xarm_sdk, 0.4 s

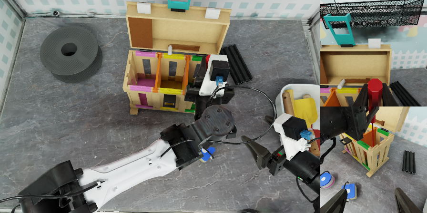R 251 -225 206, 71 57 -41, 63 -78 1, 74. L 398 -102 260, 100 -5 -1, -5 -100 -1, 18. Camera 122 1 729, 33 2 -94, 3 -100 -1
right.set_servo_cartesian([251.0, -224.7, 205.9, 178.4, -65.7, 40.3])
right.set_gripper_position(708)
left.set_servo_cartesian([398.1, -101.9, 260.0, -117.9, -89.3, -64.9])
left.set_gripper_position(170)

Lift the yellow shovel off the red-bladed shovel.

right.set_servo_cartesian([251.2, -224.9, 205.8, 178.3, -65.7, 40.3])
right.set_gripper_position(717)
left.set_servo_cartesian([401.3, -101.7, 243.4, 47.8, -89.3, -231.1])
left.set_gripper_position(0)
